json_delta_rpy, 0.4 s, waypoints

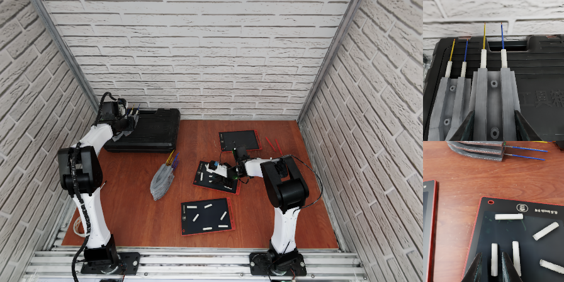R 340 -75 32, 6 76 -65, 100 -9 -1, 21. L 597 352 144, 74 -1 -67, -1 -100 0, 42. Camera -134 -58 910, 63 0 -78, 0 -100 1

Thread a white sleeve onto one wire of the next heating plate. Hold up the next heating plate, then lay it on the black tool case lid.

{"right": {"position": {"x": -0.1, "y": 0.0, "z": 0.0}}, "left": {"position": {"x": 2.9, "y": -0.4, "z": -5.9}, "rotation": {"roll": -0.1, "pitch": -0.1, "yaw": 0.0}, "grip": 0.00}}
